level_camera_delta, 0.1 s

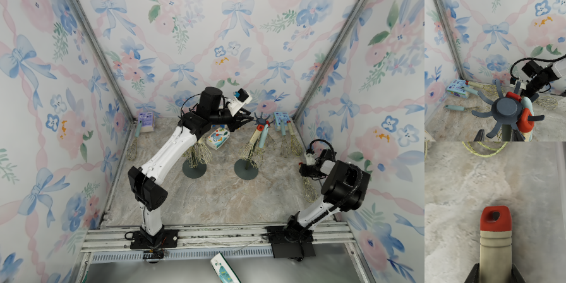R 544 891 466, 4 90 43, 99 1 -10, 26. L 155 485 488, 93 23 28, 28 1 -96, 26. Camera 913, 2 80 60, 100 -3 0

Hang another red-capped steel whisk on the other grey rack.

R496464494500500500474 L504508505499503501501
